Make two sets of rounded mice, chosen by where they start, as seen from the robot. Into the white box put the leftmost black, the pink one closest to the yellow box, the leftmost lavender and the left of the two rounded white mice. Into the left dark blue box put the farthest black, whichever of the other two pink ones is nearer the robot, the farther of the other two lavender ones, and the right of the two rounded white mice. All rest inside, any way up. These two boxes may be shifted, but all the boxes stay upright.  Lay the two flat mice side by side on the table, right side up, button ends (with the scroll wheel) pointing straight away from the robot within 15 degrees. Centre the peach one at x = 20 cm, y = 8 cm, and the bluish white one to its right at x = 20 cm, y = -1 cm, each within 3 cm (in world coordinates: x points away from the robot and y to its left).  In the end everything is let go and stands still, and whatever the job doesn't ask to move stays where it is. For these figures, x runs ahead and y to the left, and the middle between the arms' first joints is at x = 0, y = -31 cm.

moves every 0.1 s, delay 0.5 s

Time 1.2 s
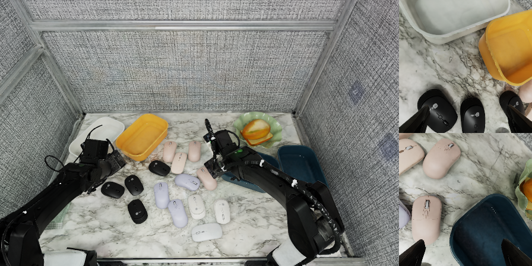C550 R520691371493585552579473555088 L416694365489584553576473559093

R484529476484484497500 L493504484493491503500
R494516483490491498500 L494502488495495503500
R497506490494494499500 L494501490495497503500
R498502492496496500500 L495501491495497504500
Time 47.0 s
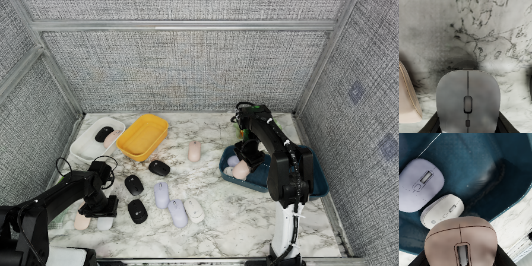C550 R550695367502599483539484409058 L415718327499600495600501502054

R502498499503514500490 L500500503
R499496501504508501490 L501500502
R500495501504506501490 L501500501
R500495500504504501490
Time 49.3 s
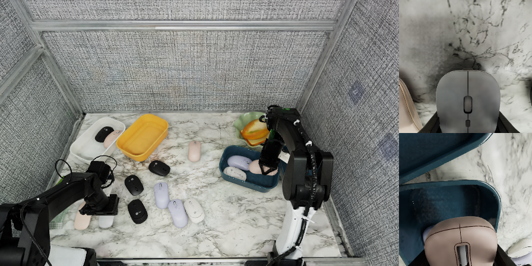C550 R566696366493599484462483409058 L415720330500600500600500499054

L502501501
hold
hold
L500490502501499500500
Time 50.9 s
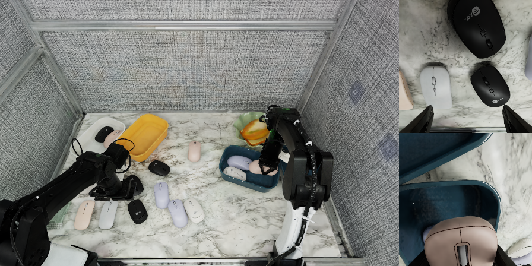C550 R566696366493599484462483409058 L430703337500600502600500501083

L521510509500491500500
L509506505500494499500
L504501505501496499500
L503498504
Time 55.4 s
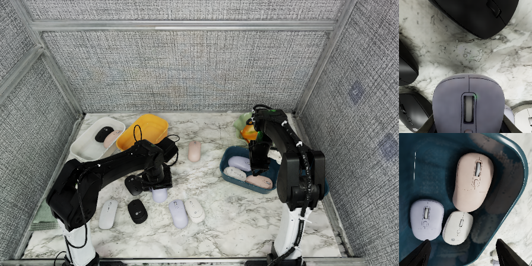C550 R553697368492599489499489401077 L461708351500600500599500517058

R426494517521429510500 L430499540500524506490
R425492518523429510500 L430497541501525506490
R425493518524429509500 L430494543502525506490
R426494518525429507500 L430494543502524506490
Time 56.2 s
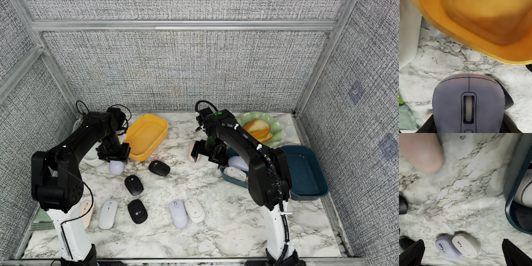C550 R506696371483598497597516481089 L417699376492600501599508492058

R442514515525444501500 L447492535503519505490
R459518513518459500500 L463498522501515504490
R472518513514472501500 L477503512499512503490
R484507513510484502500 L490502502498508502490
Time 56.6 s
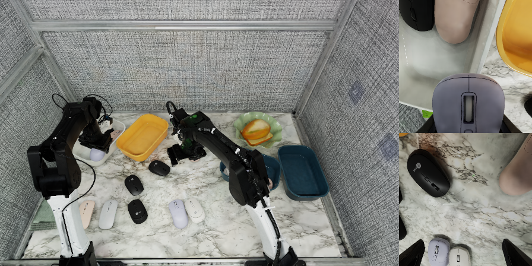C550 R483697374477597504585518550089 L394699392488599506596513475058

R491497511507491503500 L495498501499505501490
R493493510506495504500 L497495501501503501490
R493494509505496504500 L497493502
R494494509504497504500 L497494502
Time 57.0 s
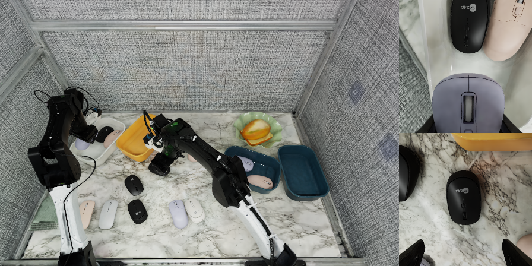C550 R466704376473596508548506587089 L378699403485598512591518462058

R495495508503498503500 L498494503
R496495506503499503500 L498495503
R496496505502499502500 L499495503
R498498502 L498495503
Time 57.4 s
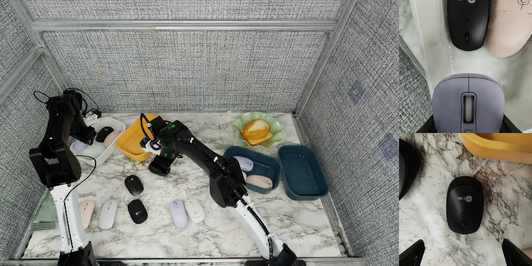C550 R464706377473596509540503591089 L377700403485598510589517458058

R499498501 L499495502
L499495502
L499495501
R502502497 L500496500
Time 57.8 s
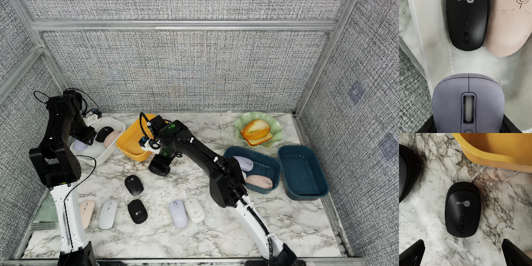C550 R463705378471595511538501592089 L377700403485598510588517457058

R502503497 L500496500
R501502498 L500496500
R501502498 L500496499
R501502498 L500496499
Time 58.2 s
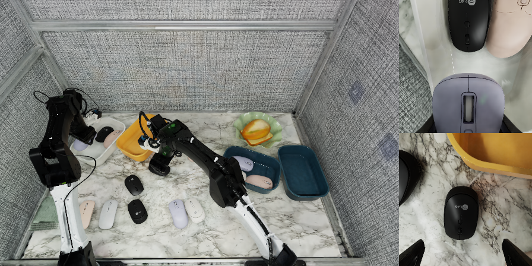C550 R462704379470594513538500593089 L376700404485598510588518456058

L500496499
L500497499
L500497499
L500498499
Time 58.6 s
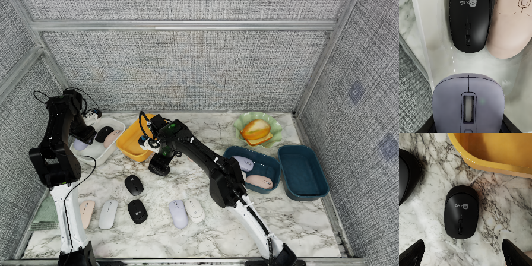C550 R462704379470595513538500593089 L376700404485598511588519457058

hold
R499497501
R499496502 L500502499
R499496502 L500502499
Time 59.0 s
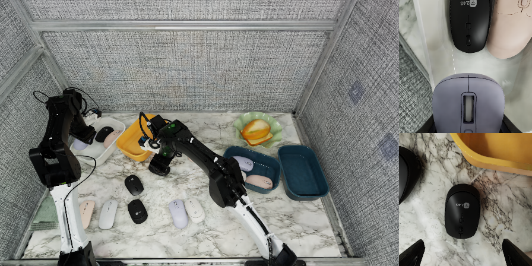C550 R463705378471595511538500593089 L376700404485598511588519457058

R499496501 L500502499
R499496501
R500496500
R500496501
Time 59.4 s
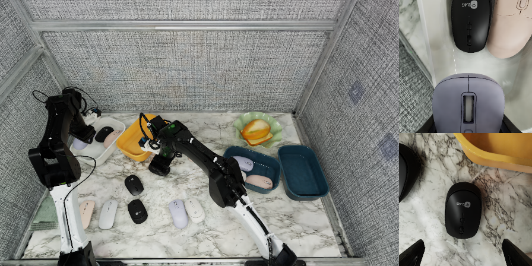C550 R463706378471595511538501593089 L376699404485598512588519457058

R500496500
R497506500500503500500 L500510500497499499490
R494515500499505500500 L500519500495498498490
R489525503499508500500 L498533503494496498490
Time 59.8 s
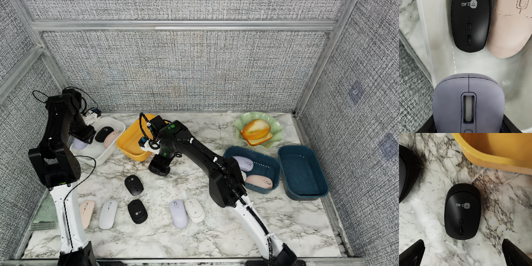C550 R463706378471595511538501593089 L376699404485598512588519457058

R485530506500509501500 L496551504493495497490
R483537506500507500500 L496562501491496497490
R484546505500505498500 L495562502493496498490
R489544504500503497500 L495549503496497499490
R492535505501502498500 L496539504
R493525506501502499492 L496529505
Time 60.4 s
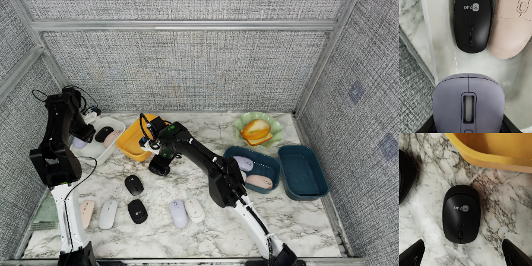C550 R462707379471595511541502591089 L376698405485598512588519457058

R495523506501501499492 L497524504
R497529503500501497486 L497520503499499499514
R499533502500501496490 L498520501498499499509
R499527501500501497466 L498520499498499499506
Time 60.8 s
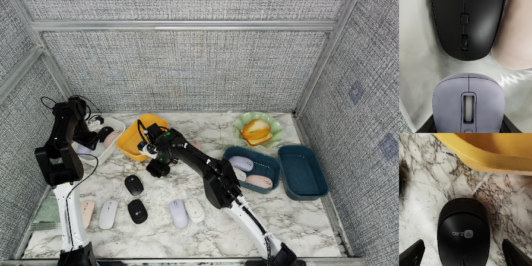C550 R458716380470595512545503589089 L376712404486599504590514458058

R499524501500501497470 L499520499
R501524499499501496484 L499520499497499499500
R501524498499501496484 L499515500
R501524498499500496484 L500512500
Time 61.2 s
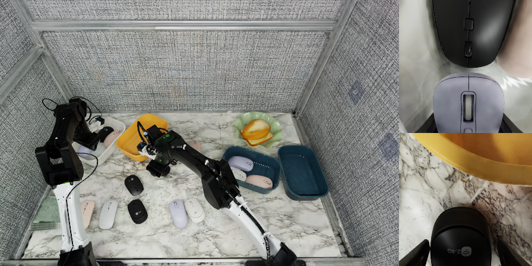C550 R456720381469594513546502589075 L375714405486599506590515459064

R503522497498500496490 L502491499501499500500
R504519496498500495490 L504470499504500501500
R499497501501500500490 L510447497505502502500
R494475507505501504490 L516424495507505503500
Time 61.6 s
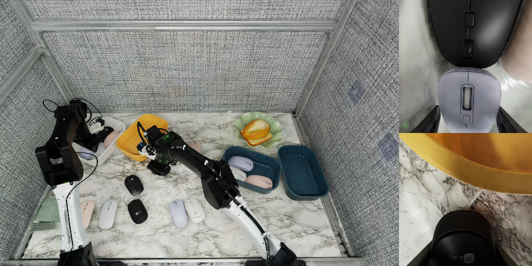C550 R456720382469594514546502589060 L375717405486599505590515459066

R507456504504500502490 L532418485505513503504
R520437500503499500490 L547421477502521503500
R544428493501498497490 L566442469498531504509
R563421487500497495490 L575463466496537504507
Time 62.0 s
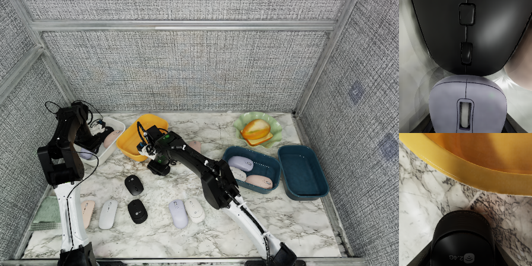C550 R456720382469594514546502589060 L375719405487599503590514459066

R582427490503498497490 L577481462494540504509
R588439496507498501490 L574486464495540503506
R589461497507497502490 L572486465496540503509
R583474500508496503490 L572485464497540502506
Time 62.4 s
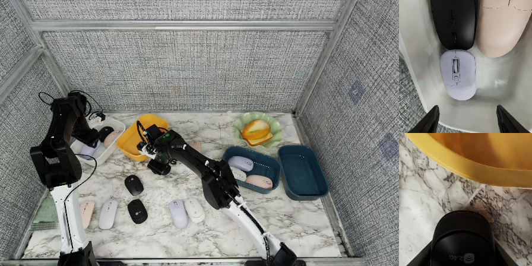C550 R457717381471595513546502589060 L382700401485598508585517451071

R577481501509494503490 L572485460495540501506
R577483499509494502490 L572486456493540501500
R578481498509493502490 L572487454492540500500
R579480498509493501490 L572489450491540499500
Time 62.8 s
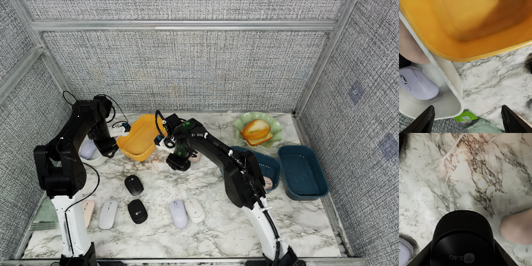C550 R479702376476597511546501589060 L404697389486599503563512424081

R581481496509493501490 L572491450490540499500
R581484493508492500490 L572492451490539498500
R581487491506492499490 L572493451489539498500
R580489491505491498490 L572495452488539498500
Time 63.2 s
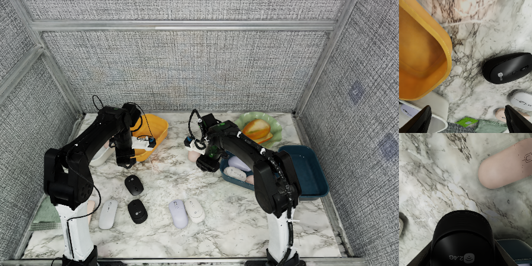C550 R512700374479597513547498588060 L431696376485599503523506403089

R575492492505491497490 L571498452487539499500
R570494492505490497490 L569501450486539500500
R547496492504490498490 L566499450488539499500
R528497493503491500490 L565496450490539498500
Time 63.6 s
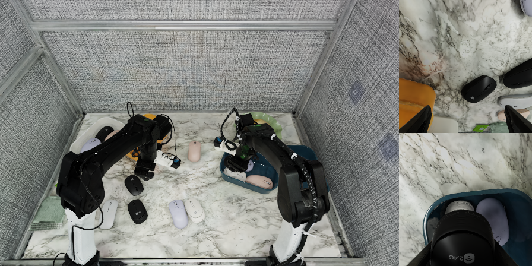C550 R540699373480596518547494588060 L456696363485599501482498402089

R510497493502492501490 L556500454491536498500
R498497494501493502490 L550507458491533499500
R496496494501496502490 L529514468491524502500
R496496495500497502490 L514517476491517504500
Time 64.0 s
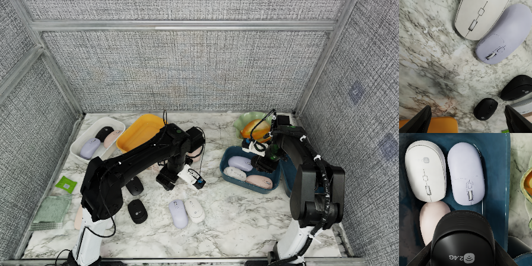C550 R564699373483596521546489588060 L478696353487599499449493414089

R497495495500498502490 L501510483493510504500
R497495495500498502490 L497502489495506503500
R497495495 L498497490496504501500
R497495495 L498496490496503501500
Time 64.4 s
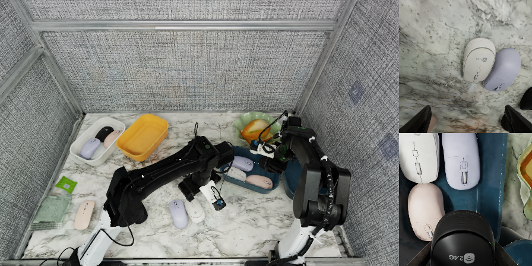C550 R572700373484596522541486590060 L502697340490600499419492442089

R499495496 L498496490496503501500
R500495497 L498496490496502501500
R500496498 L497497492497502501500
L497498494
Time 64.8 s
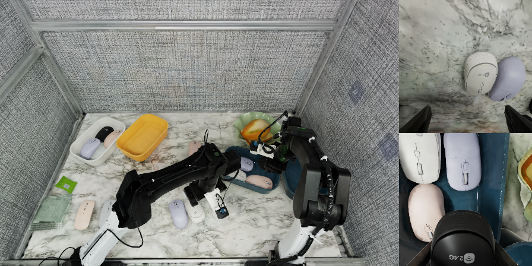C550 R572700373483596522539486591060 L505702337487599496414487450089

L499499496
L499499497
L500499498
hold
